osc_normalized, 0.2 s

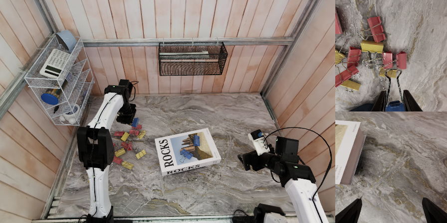R 248 -296 149, 65 23 -72, 33 -94 -1, 88. L 457 238 124, 16 -5 -99, 95 -25 17, 23. Camera -118 60 886, 64 -1 -77, -3 -100 -1

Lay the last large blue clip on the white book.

[0.000, 0.000, 0.000, 0.000, 0.000, 0.000, -0.99, -0.071, -0.116, 0.069, -0.003, 0.003, -0.053, 0.86]
